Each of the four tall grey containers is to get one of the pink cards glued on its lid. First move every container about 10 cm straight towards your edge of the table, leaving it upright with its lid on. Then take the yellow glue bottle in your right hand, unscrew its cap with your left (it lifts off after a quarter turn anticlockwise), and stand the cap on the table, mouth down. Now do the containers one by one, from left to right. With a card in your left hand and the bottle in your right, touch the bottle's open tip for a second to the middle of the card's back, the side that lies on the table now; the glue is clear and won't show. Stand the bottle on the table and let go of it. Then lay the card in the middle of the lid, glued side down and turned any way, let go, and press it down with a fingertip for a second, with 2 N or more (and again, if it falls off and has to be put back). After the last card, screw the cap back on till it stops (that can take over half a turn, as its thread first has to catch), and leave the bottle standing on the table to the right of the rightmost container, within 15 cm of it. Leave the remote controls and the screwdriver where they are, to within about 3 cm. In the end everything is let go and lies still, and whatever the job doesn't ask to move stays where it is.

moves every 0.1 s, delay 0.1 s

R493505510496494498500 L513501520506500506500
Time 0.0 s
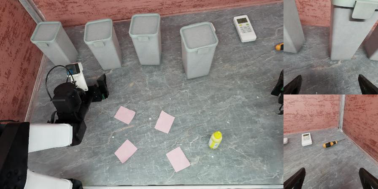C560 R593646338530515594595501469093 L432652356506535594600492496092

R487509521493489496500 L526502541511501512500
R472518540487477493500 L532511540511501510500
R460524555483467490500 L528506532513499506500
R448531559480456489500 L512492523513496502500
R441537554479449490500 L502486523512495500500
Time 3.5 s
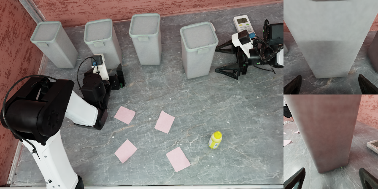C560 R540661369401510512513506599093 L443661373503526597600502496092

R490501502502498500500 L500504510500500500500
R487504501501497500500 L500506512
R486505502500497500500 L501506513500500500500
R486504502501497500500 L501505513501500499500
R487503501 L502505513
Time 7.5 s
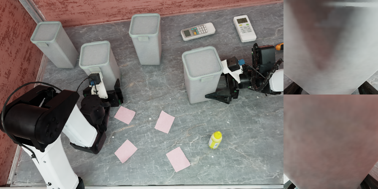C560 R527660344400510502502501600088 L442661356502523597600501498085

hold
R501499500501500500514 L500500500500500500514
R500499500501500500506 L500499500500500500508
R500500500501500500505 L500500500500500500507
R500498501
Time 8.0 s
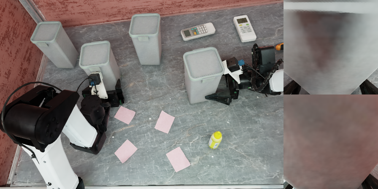C560 R527661343401510503503502600092 L442662356502523597600501498092

R508496501501502501500 L500498494500501500500
R515495502501504501500 L501497487
R525494501500507501500 L501495477500503500500
R534492504500510501500 L502491473501503500500
R537491503500511501500 L490491476501502502500
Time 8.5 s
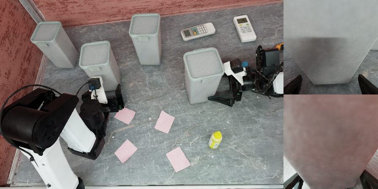C560 R532661342401510508509503600092 L442663348503527596600502496092

R535491502500511501500 L481491480500501503500
R526467497493509503500 L457496491498497507500
R518443493487508505500 L438502498496495510500
R509424490483509506500 L431507511496496508500
R504419487479510505500 L435510519495500505500
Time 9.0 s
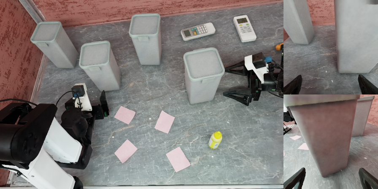C560 R542645340402509520521510597092 L421661344490529595599509507092

R490433500477518498500 L445503536499506499500
R479446516477526490500 L451499549503509494500
R467466536483533482500 L457498556504514491500
R463479552490537476500 L461500557504516489500
R468492562499541472500 L468500553504518489500
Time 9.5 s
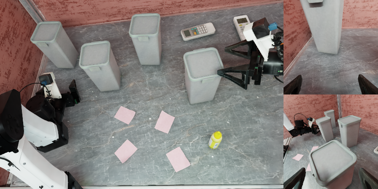C560 R529620343412525540545518588092 L395659362492523597600506507092

R474499565505543469500 L474502548504518489500
R475503563511543467500 L491507533501515491500
R474504562515542465500 L502511522499512493500
R469507553519542466500 L509511514499509495500
R464504546522541467500 L507511515499507497500
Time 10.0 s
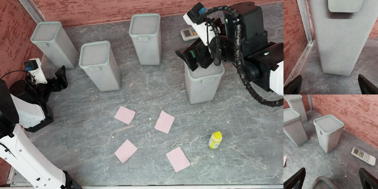C560 R508620359449546572575484564092 L387658375506519598600499494092

R459510534524541474500 L505509515500506498500
R455513525525541480500 L505507515500505498500
R460525516525538493500 L504505510500504498500
R463531512525535505500 L503505507500503498500
R475540512522531521500 L502504504500503498500
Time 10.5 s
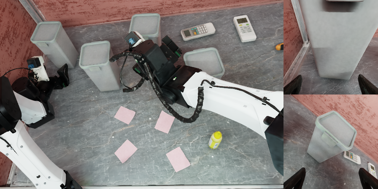C560 R483637362490539592580449531092 L388660379509519598600498491092

R479544514521527534500 L502504504500503498500
R488539516519522540500 L502503504
R491533517518517542500 L501503504
R494515519517513536500 L501502503
R495501520515511530500 L501501502
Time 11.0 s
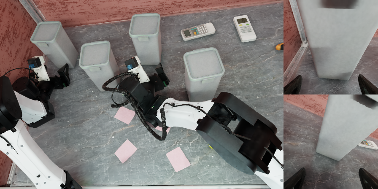C560 R478661365501527596595470507092 L388661379511519598599497489092

R497491522513509522500
R499488522511508517500
R503492521509507513500
R507499521508507510500
R507502516506507508500
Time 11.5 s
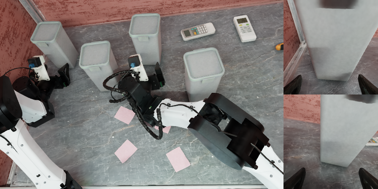C560 R476659369502520598599484501092 L389661380512518598599497488092

R506502512506506507500
R504499509505505507500
R503498508505504506500
R503497508505504506500
R503498508505504506500
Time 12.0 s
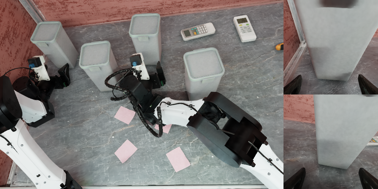C560 R476660371503519598599485499092 L389661380512518598599497488092

R503498507505504506500
R504499505504503504500
R502498502502502503500
R501497501
R499498500
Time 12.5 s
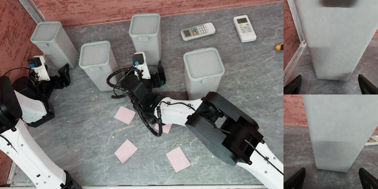C560 R478660372506516599599490495092 L389661380512519598599496488092

R499498500
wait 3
L501501501
L503502503
L504503504500501500500
L505502505
L503501503
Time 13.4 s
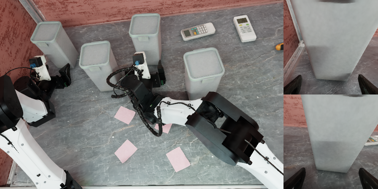C560 R478660373506515599599491495092 L390662381513519597599496488092

L502500502
hold
hold
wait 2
R500500502 L501498503
R502500505501501500500 L503498505501501501500
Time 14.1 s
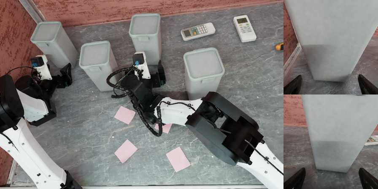C560 R478660372507516599599490495092 L390662381513519597599496487092

R504501508 L503498508
R506503511501502500500 L503500510502502501500
R507507513501502500500 L502501511
R506510514501502500500 L502501511502502501500
R504514513500502500500 L502499512
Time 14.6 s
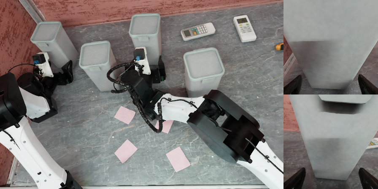C560 R479657377508513599600494492092 L391662385515517597599498485092

R503515512500502500500 L501498513502502501500
R502514512501502500500 L501499512502501501500
R503514513501502500500 L500500511502501501500
R503515513501502500500 L500502506
R503515513501502500500 L500501503
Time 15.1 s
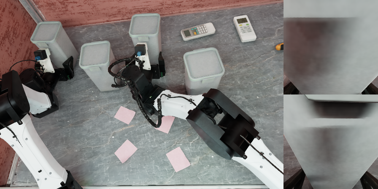C560 R479657382510511599599497490092 L391662390516515598599499484092

R503514508
R502513504
R502513501 L500499500500500501476
R502513500 L500499500500500501476
R502514500499500498476 L500499500500500500484
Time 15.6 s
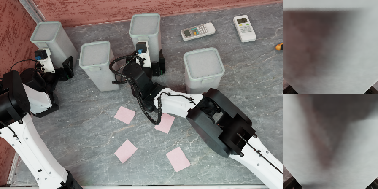C560 R479657384511509599599499489092 L391662390516515598599499484085

R502514500499500498476 L500499500500500500484
R502513500499500498484 L500494496500500500484
R501513500498500498484 L500489493
R502508496498500498484 L500489478
R502503492 L501488464
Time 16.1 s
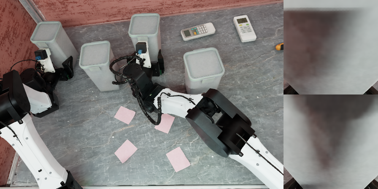C560 R479657384511508599599499489086 L392662389516515598599499484085

R502502478 L501489452
R501502464497500498490 L498489448
R501503452497500497490 L498490449503501502490
R497502443497500498490 L500491451503502502490
R494503441498500498490 L502493465504503502490
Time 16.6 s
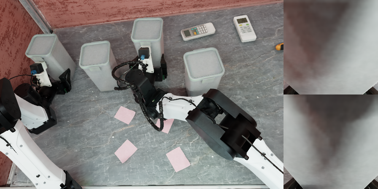C560 R481657374512508599599499488086 L391662371515517597599498486085

R495504443 L503495477503503502490
R497506458 L504495488503503502490
R500509471497500499490 L504495492503502501490
R501508483497500499490 L503495493502502501490
R502509488497500498490 L502495494502502501490
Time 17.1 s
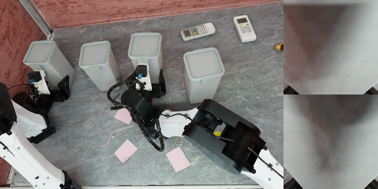C560 R480657362512507599599500488086 L391662366516516597599498484085

R502509488496500497490 L502495494
R501509489496500497490 L502495494
R501509488496500497490 L501495495
R501509489496500497490 L501495497
R501509490496499497490 L500495499
